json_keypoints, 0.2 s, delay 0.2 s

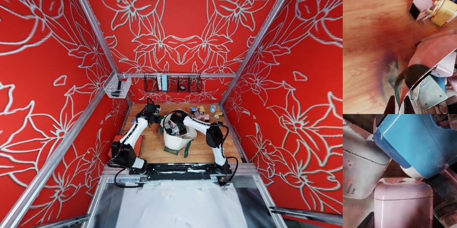R 308 -28 78, 18 -14 -97, 96 25 14, 58. L 354 180 198, 51 -29 -81, -32 -94 13, 10. Camera -149 80 879, 64 -1 -77, -1 -100 1
{"right": {"points": [287.2, -11.5, 194.8, 270.8, -38.2, 72.5, 346.0, -18.7, 83.3]}, "left": {"points": [292.9, 214.6, 295.5, 349.6, 165.8, 200.4, 359.1, 194.0, 196.4]}}

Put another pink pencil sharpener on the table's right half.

{"right": {"points": [256.8, -24.5, 293.0, 248.6, -5.7, 173.3, 285.5, 0.3, 177.6]}, "left": {"points": [293.1, 214.4, 295.6, 351.3, 170.4, 199.8, 357.7, 189.2, 197.1]}}
